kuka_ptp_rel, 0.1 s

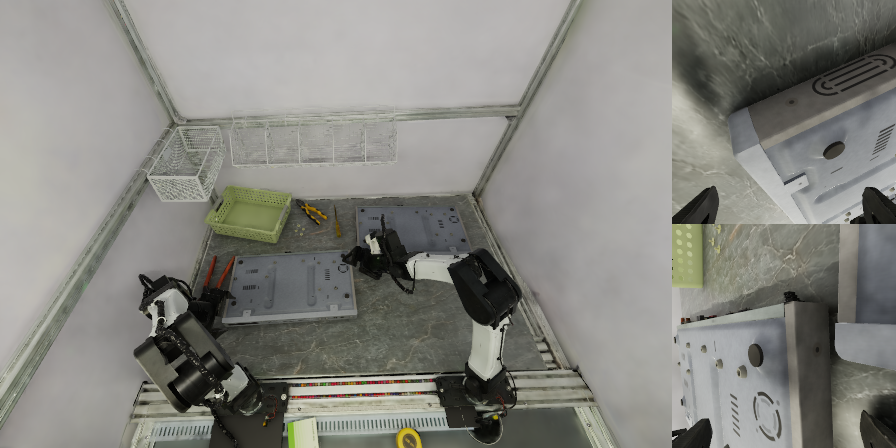R joints 30 112 62 6 -27 51, 383 -1 52, 34 70 -63, -2 -66 -75, 89. L joints 42 82 48 -55 26 -33, 215 400 70, 30 -32 -90, 91 -20 37, 87. Camera -111 64 885, 63 -1 -77, -3 -100 -2

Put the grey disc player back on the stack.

R: PTP_REL {A1 0.08, A2 0.02, A3 0.10, A4 0.01, A5 0.07, A6 0.07}
R: GRIP(87.6)
L: GRIP(87.6)
